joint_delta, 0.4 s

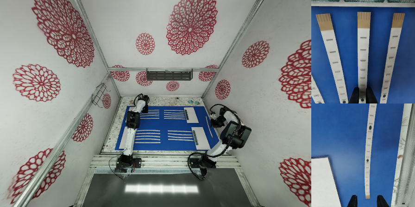R joints -31 107 81 -66 0 -27, 293 -481 79, 1 0 -100, -7 -100 0, 23. L joints -11 147 130 -66 -2 -101, 515 205 16, 15 1 -99, 99 -1 15, 8. Camera -94 83 881, 65 0 -76, 0 -100 0

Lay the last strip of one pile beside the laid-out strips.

R499502502498504501501 L499491501496503503495
